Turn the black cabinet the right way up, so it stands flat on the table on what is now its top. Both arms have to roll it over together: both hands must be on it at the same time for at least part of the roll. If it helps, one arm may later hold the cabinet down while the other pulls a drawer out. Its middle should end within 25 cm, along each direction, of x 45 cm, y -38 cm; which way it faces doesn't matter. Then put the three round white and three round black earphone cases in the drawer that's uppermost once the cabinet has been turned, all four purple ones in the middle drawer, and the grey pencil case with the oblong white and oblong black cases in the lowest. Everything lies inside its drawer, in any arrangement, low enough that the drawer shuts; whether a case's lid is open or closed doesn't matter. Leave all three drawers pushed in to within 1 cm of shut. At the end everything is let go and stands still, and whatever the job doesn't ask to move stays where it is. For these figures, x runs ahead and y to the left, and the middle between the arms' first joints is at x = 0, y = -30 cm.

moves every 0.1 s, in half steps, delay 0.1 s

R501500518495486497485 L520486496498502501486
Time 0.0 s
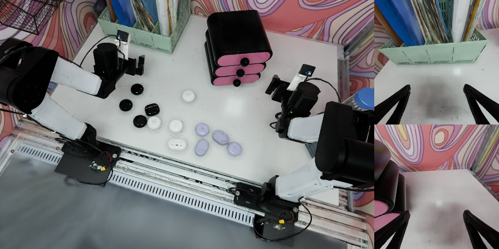C567 R591653362527533591595505470096 L444655393518541590596512475095

R502500535488472495485 L541472492498502499486
R504498551486458494478 L563462488497504497478
R500500558483450492485 L569450492501500496485
R491510555481444493477 L569464492498498494478
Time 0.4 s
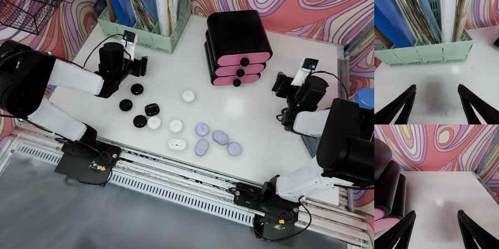C567 R594651368517535592598501481067 L454652391523543587594511469068

R482518553480440495484 L570482490494496495485
R478518533484454496492 L544490495495494497492
R478516531487454498485 L547496497495492497485
R478516533487450500485 L553500495495492497485
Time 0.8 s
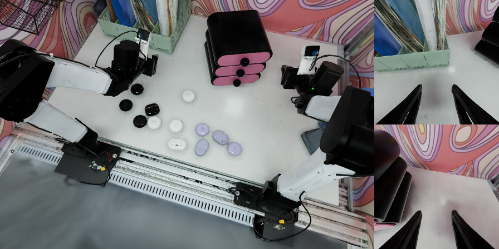C567 R594652375499541591600499501049 L465650388526544586594510466050

R488510531490460501492 L541498498496492499492
R489508532492458500485 L553494495497496497485
R478510533492452502485 L557494496497494497485
R481510528495460504492 L546496499497494497492
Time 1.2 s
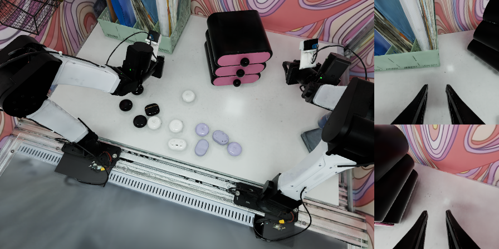C567 R594652382483544588598498520027 L473651386527546584593508466028

R479510529497456505486 L557496494497496497486
R473510529498452507486 L558496493497496497486
R479506527498460507492 L546496499497494497492
R474504526500458508490 L557496494497496497500
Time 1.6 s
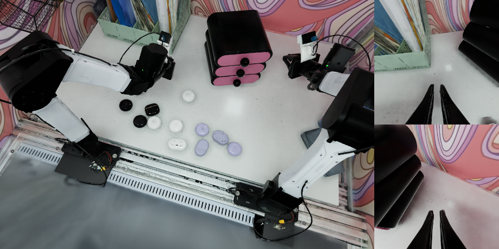C567 R592652389467544583593499538009 L484652384529548583593507464010

R468506526501454510491 L558498493495496497500
R473506522501462510500 L545496497498494499500
R467508522504460513500 L554498493497496497492
R458508521504456515500 L556500492495496497492
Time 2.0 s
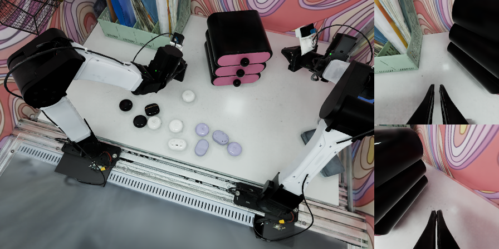C567 R590652395452542577585499553000 L493652382531549581592505462005

R466504518504462513500 L547500497
R461502518507462517500 L549498496
R458502512506462519500 L541498496498496499500
R459500518508464519500 L539500499
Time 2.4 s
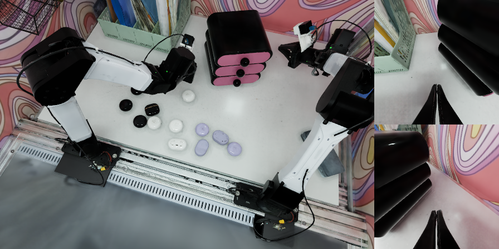C567 R588652400439537570576500565000 L502652381533551580592503460000

R456502515508464519500 L536498496
R455504509506468519500 L529498498498496501500
R460502507506472519500 L521498500
R466502504505476517500 L518498503
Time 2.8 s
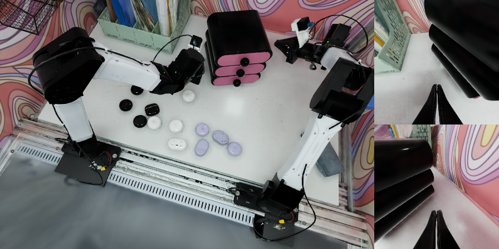C567 R585652405428530563566500575000 L508653379534552579591502459000

R473502500502480514500 L511498503
R475500499502482514500 L509498504
R475500501504482513500 L509496504
R474502503504482515500 L512496505500496500500
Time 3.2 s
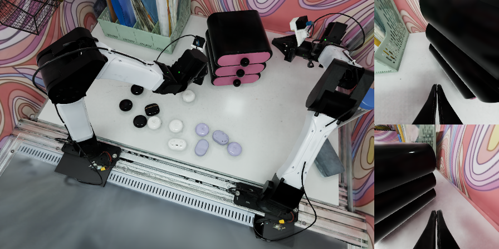C567 R582651407423525559560500580000 L510653379533553578591502460000

R474506503503482516500 L514496504
R477506498500486515500 L509496504
R482504495499488511500 L507498502
R485502492498490509500 L503498503
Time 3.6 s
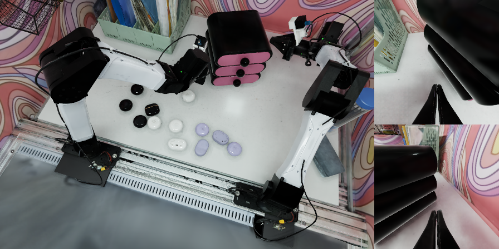C567 R581652409420521556557499582000 L511653379534553578591501460000

R488502493498492509500 L503496503
R487506491496492509500 L504496505
R487508491496494509500 L504496505
R488508493496494507500 L503496503
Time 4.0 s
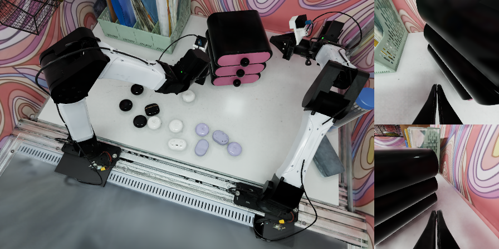C567 R580651408418519554555500583000 L512653379533553578592501460000

R491506496497496505500
R495506497
hold
R502496499
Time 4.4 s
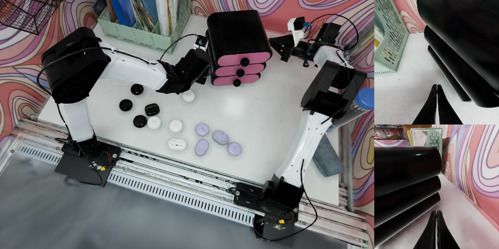C567 R579652408417518552554503584000 L512653379532553579592502461000

R502494501
R502494501
R502494501
R502494501
R502494501
R502494501
R502496501
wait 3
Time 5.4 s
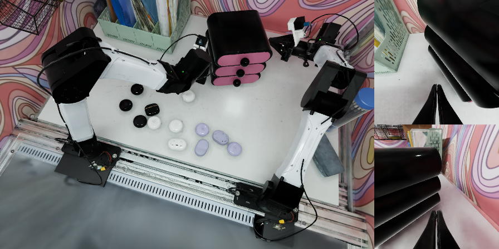C567 R579652408417518552554502584000 L512653379532553579592502461000

hold
R479498498 L522500504
R457498494 L543500506
R443498492 L554500507
R439478497505502496500 L549502504
R454458507512502492500 L532504503
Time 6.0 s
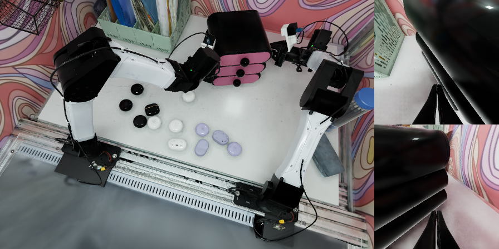C567 R573658405416518550553509585000 L519652381533552579592501461000

R472450510514504492500 L526506503
R460456507512502492500 L502504477
R437464500509498495500 L478502454
R439464499510496497500 L475498457499504496500
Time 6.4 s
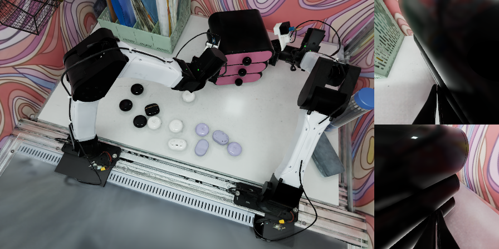C567 R567657405417520552554507584000 L521655380530553579592504462000

R421460500510490497500 L468486455500504494500
R410456497510486499500 L469474459504502491500
R405454496510484499500 L468476453502502491500
R407454496511484501500 L472476454504502493500
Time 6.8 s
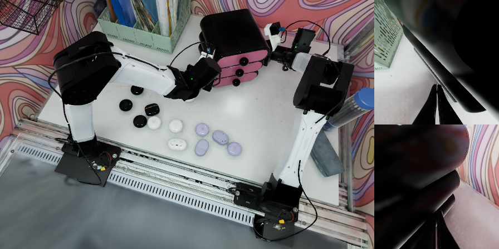C567 R559658406416521550552507585000 L516656373531555578592504460000

R416450499513484500500 L482476461504500493500
R427450500513484500500 L486480465502500493500
R437452504513484500500 L496480472502498493500
R442452509513482502500 L503480474502500493500
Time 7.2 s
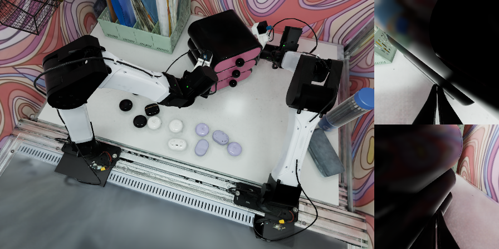C567 R549658406414522545548507588000 L514655367533554578591504459000

R452454506511482503500 L501480483502500493500
R460468497509484504500 L500478492502500493500
R483494499501488504500 L482478487502498493500
R501508504497490505500 L469478480502498493500
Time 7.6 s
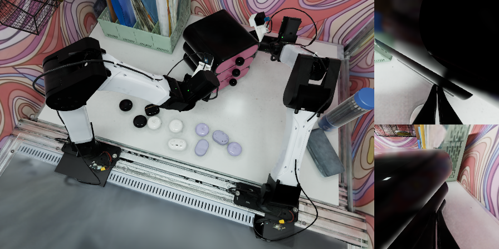C567 R545651409412520543544501590000 L515655364533554577591504459000

R510510512497490503500 L462478476502498493500
R518516511497494503500 L462478478502498493500
R517524508494496502500 L468480482503498495500
R522526504 L471484486503498495500
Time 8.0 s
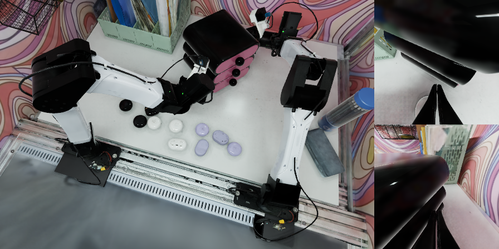C567 R545649412410518539540501592000 L511654360534554577591503458000

R523524506 L473486487503498495500
R523522506 L473488487
R518520505 L476486488503498495500
R516520504 L478484490503498495500
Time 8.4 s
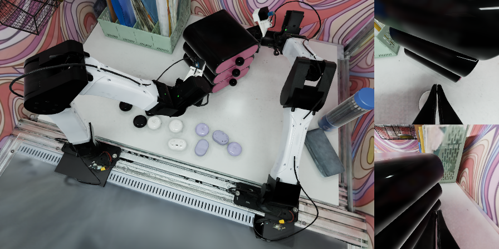C567 R548649413410518539540501592000 L508654358534554577591503458000

R513522502 L479484492503498495500
R511520501 L482484495503498495500
R508520500 L484488496
R508520498 L487488498
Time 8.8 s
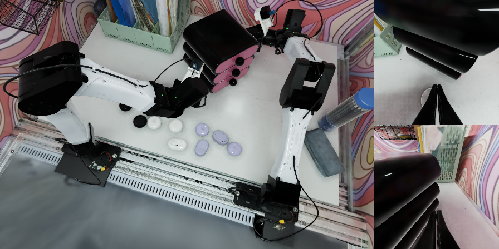C567 R549649414410518539540502592000 L507654357534554577591503458000

R506520498 L487488498
R508520498 L487488498
R506518498 L487488498
R504510499 L491488498
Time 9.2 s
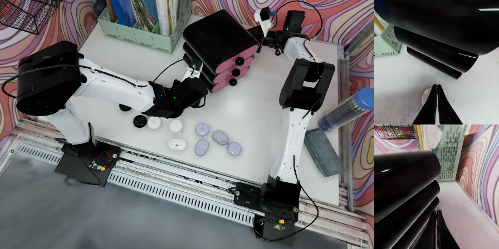C567 R550651414410519539540503592000 L506653357534553578591503458000

L496492501
hold
hold
hold
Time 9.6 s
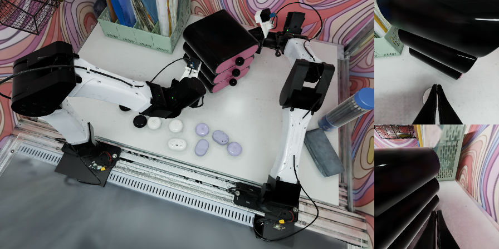C567 R550652414410518539540503592000 L506652357534552578591502459000

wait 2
R520488484514502492514 L501498502502506499500
R542476467528504483508 L501494502502512499500
R542470467527504486505 L502494501502512499500
R556430469542506479504 L509490502501518498500
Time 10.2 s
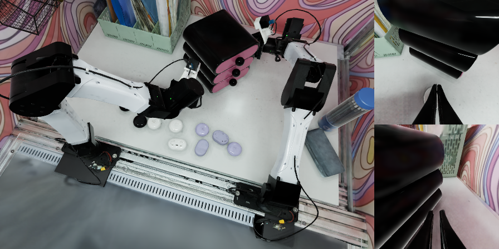C567 R552657410410520539540502592008 L505652357536551578590502457000

R560404470555506474506 L509488504501522498500
R541410476547504476500 L507494504501518498500
R547414474550506473507 L511490503501520498500
R553426468550506471507 L515490502501524498500
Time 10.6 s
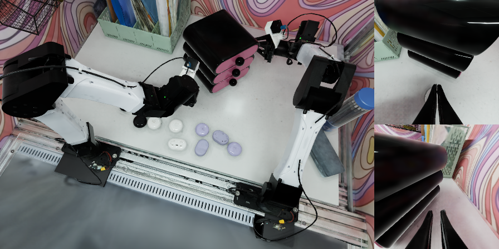C567 R561651405413520545542483589014 L505651357542550576587501451000

R542444471539506476500 L511492501502520499500
R551438468542508473507 L511490501501522498500
R554434463545508470507 L513488500501524498500
R539440468538506474500 L511492501501520498500
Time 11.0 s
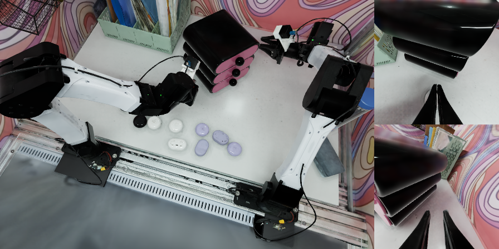C567 R568647399416520550542465584023 L505650357548549573583500445000

R543436462544506471508 L511490501501522498500
R544438450547508468508 L513490500503526497500
R531450458536506473500 L511492501501522498500
R524454447539508470507 L513488500503524497500
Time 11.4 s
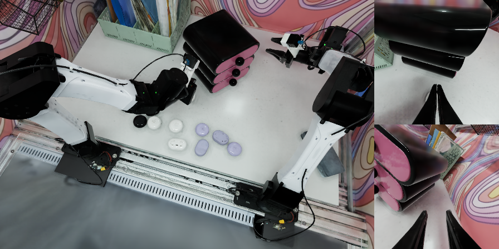C567 R575643392419520556539448576032 L505649358554548569579500438000

R516460439544508466507 L516486497503526497500
R505470446536506473500 L512488499503522497500
R496472451540508467507 L512488499503522497500
R486480452546510464507 L512486499503526495500
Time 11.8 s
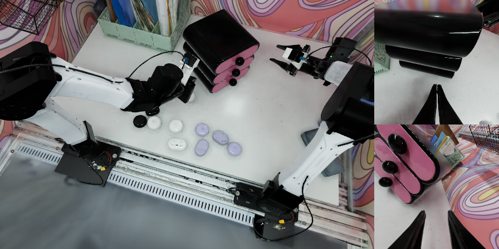C567 R576642382423520560535434566040 L506648358560547565574500432000

R483484457537510470500 L510490499503522497500
R477484465542512467500 L510486499503524495500
R471486471548514463500 L513486496503526495500
R474486474539512470500 L512488497503522495500
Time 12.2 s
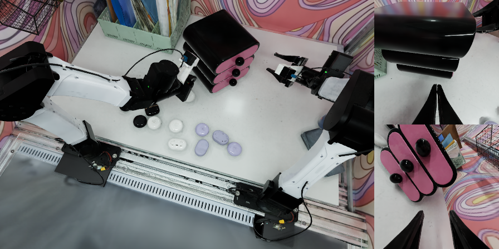C567 R572645373427519565528421555045 L506647358565546560568499427000

R467484478542512467500 L512486497505524496500
R465482479548514463500 L513484494505526496500
R469482480541514469500 L512486497503522497500
R469482480543514469500 L512484497505524494500
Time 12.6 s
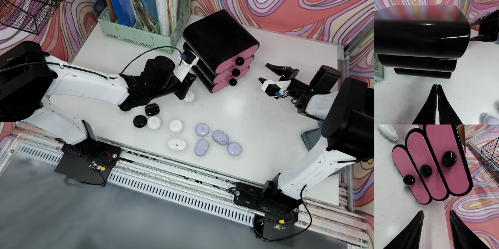C567 R565650366431518570520412543045 L506646359570545556563499422000

R477480486545516468500 L511486495505524494500
R473484479543516469500 L512484497505524494500
R477480484540516472500 L511484495505522494500
R485474492536516475500 L511484495505522494500
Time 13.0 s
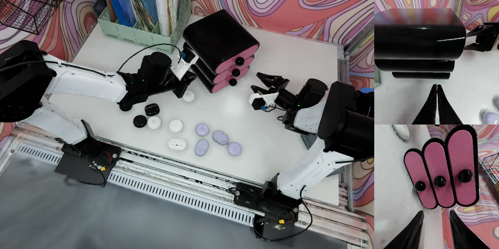C567 R558653360435516574509405529045 L506645359575544550556499417000

R490476495533514478500 L511484495505520494500
R494480495528514481500 L509484495503518495500
R497484497523512485500 L509486495503518495500
R498488499517512487500 L509484495503518495500
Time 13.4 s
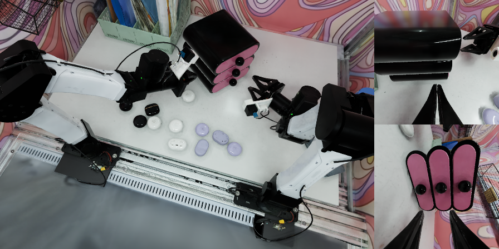C567 R556652358439513578502401517045 L507644359578543546551499414000

R495494497516510489500 L510484497505518494500
R494496495514510490500 L510482497505520494500
R494498493514510490500 L510480497505520494500
R498494499510510493500 L510482499505516494500
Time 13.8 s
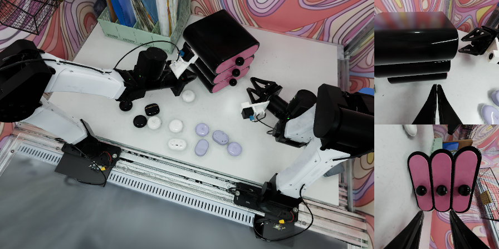C567 R554653357440512579498401513045 L507644359580543542547499412000

R501490502509510495500 L512482497505514494500
R506490505507508496500 L512482497505510494500
R505492503505508496500 L510482499505508494500
R505494503503508497500 L511482501505508494500
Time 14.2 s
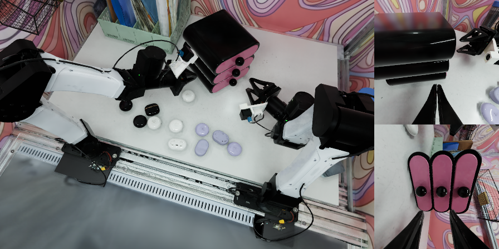C567 R554653356441511580496401510045 L507644358581542540544499410000

R505494503504508499500 L509484502503506495500
R502494501504506499500 L507486504503504497500
R502492501 L507488502
R501496502 L505492503
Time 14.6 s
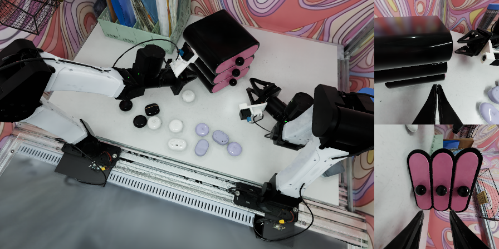C567 R554652356443510582495401509045 L508642358583540538542499409000

hold
hold
hold
hold
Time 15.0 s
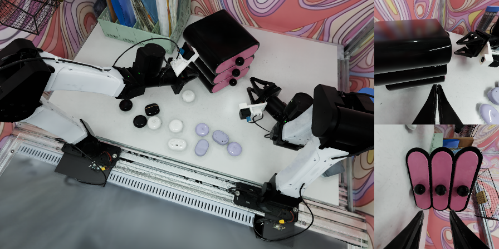C567 R554652357444510582495400508045 L508641359584540538541499409000

R479498514
R459496531501500502500
R442494544
R447494553503506503500
R472498541501510502500
